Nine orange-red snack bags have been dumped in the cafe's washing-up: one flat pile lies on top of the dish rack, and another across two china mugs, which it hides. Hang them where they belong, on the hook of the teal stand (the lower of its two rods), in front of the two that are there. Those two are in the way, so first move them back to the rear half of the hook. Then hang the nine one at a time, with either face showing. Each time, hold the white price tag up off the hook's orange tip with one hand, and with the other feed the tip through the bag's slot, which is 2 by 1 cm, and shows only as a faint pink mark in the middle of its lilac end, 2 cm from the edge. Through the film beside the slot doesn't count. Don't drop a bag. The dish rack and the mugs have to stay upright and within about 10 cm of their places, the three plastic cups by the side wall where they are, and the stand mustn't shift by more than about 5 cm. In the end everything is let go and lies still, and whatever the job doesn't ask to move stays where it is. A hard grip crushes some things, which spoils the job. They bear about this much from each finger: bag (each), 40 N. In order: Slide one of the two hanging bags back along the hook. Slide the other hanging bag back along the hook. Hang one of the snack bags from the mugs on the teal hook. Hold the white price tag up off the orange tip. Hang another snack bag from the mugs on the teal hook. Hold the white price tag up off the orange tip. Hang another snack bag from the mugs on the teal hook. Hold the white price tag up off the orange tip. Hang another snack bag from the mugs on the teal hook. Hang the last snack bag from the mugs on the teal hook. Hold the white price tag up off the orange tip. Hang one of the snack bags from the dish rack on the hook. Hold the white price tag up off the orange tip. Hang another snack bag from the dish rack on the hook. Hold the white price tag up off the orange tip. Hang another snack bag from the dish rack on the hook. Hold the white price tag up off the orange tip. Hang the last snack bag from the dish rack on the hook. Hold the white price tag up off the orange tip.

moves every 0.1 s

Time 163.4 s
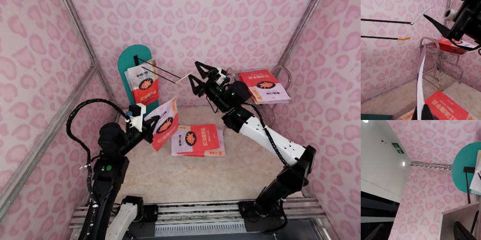C550 R510580381436462566473593527069 L477609348564499576576492436004

R497512499494500494500
R499503496497500497500
R501499494
R502496494
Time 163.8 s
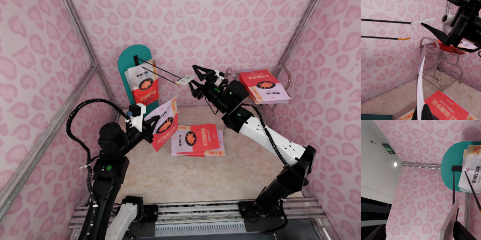C550 R508584382434469568478595522069 L477609348564499576576492436004

R503494494
R504492494
R504491495
R504493497
